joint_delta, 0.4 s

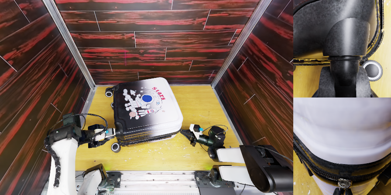R joints 0 81 3 56 -59 -18, 235 -160 108, 47 86 -19, 88 -48 0, 8. L joints 22 55 53 -75 36 103, 187 274 194, 37 -47 -80, -93 -17 -33, 52. Camera -46 58 797, 63 0 -78, 0 -100 -1

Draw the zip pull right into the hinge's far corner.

R503494495500513513496 L504500512500469517461
